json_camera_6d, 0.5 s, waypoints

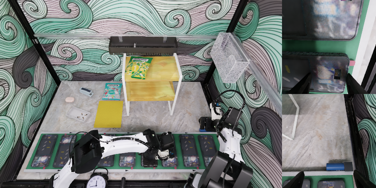R 367 145 858, -1 -5 100, 100 1 2, 89. L 46 339 817, 2 62 79, 1 79 -62, 58. Camera 887, 1 -65 -76
{"right": {"position": [0.367, 0.145, 0.858], "rotation": [0.013, -0.998, -0.055, 1.000, 0.012, 0.016], "gripper": 0.089}, "left": {"position": [0.046, 0.339, 0.817], "rotation": [1.000, -0.022, -0.010, 0.011, 0.785, -0.619], "gripper": 0.058}}

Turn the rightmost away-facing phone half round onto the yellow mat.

{"right": {"position": [0.367, 0.145, 0.858], "rotation": [0.012, -0.998, -0.056, 1.000, 0.011, 0.017], "gripper": 0.089}, "left": {"position": [0.046, 0.324, 0.800], "rotation": [1.000, -0.022, -0.010, 0.011, 0.785, -0.619], "gripper": 0.072}}
